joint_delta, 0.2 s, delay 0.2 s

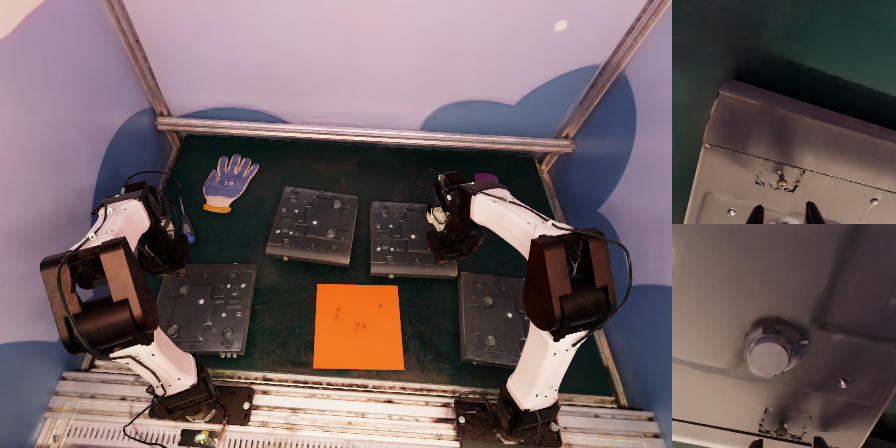R joints 18 112 82 -60 -1 0, 346 -204 58, -1 0 -100, 28 -96 -1, 23. L joints 25 97 65 -58 0 0, 266 419 68, 0 -1 -100, 40 -92 1, 20. Camera -92 43 851, 55 2 -84, 6 -100 2

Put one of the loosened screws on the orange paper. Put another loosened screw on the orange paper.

R500514487528501500502 L499526470545498500499
